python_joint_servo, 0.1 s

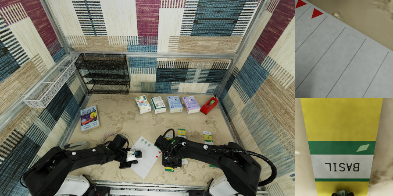R joints 52 89 48 -50 1 58, 150 -117 20, 0 -1 -100, -10 -99 1, 12. L joints -35 78 24 -8 32 47, 159 83 16, 0 -66 -75, -100 0 -1, 0. Camera -102 -1 834, 69 3 -72, 3 -100 -1
right.servo_j([0.915, 1.550, 0.845, -0.865, 0.017, 1.008])
right.gripper.move(0.012)
left.servo_j([-0.615, 1.364, 0.423, -0.146, 0.557, 0.824])
left.gripper.move(0.000)

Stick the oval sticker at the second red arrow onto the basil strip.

right.servo_j([0.915, 1.552, 0.842, -0.860, 0.017, 1.008])
right.gripper.move(0.023)
left.servo_j([-0.613, 1.371, 0.420, -0.170, 0.543, 0.823])
